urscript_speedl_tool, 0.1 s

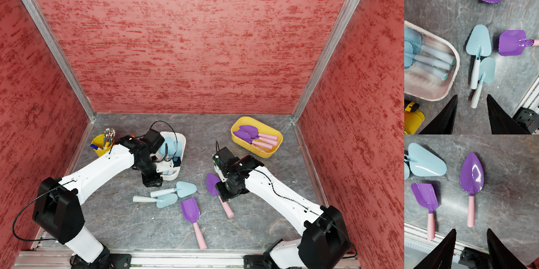R 104 766 338, -7 99 15, 90 0 44, 48. L -168 769 396, 16 98 6, 30 1 -95, 47. Camera 892, 1 78 63, 100 -1 0

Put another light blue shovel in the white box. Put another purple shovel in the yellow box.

speedl(in_tool([-0.003, -0.005, 0.004, 0.00, 0.00, 0.00]), a=5) # right
rq_move(118) # right
speedl(in_tool([0.001, 0.006, 0.001, 0.00, 0.00, 0.00]), a=5) # left
rq_move(120) # left
